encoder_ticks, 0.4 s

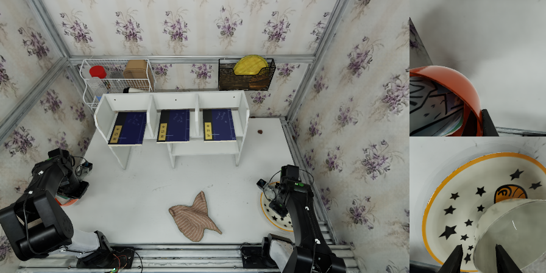R joints -15 60 37 -55 9 -59, 172 -373 68, 18 -19 -96, 67 -70 26, 36. L joints 30 83 56 -57 -11 43, 210 460 86, 2 22 -97, -21 -95 -22, 4. Camera -138 -65 864, 65 0 -76, 0 -100 0
1873,2726,2464,1425,2147,1373,36,2386,2990,2689,1403,1928,2533,4

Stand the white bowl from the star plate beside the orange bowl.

1866,2741,2431,1462,2146,1355,36,2385,2984,2730,1371,1925,2531,0
